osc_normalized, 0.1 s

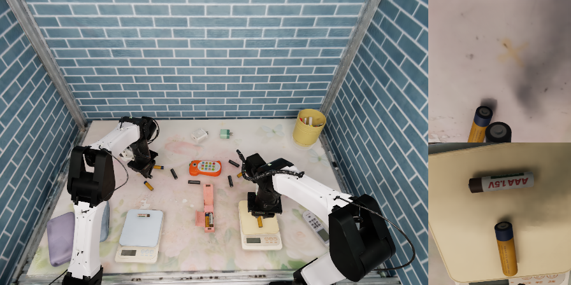R 219 -199 90, -1 0 -100, -9 -100 0, 20. L 418 211 47, -10 2 -99, 86 -50 -9, 13. Camera -143 -31 866, 66 -2 -75, -3 -100 1

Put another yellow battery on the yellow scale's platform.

[0.054, 0.011, -0.014, -0.004, 0.005, -0.049, 0.60, -0.026, -0.004, 0.012, -0.004, -0.012, -0.059, 1.00]
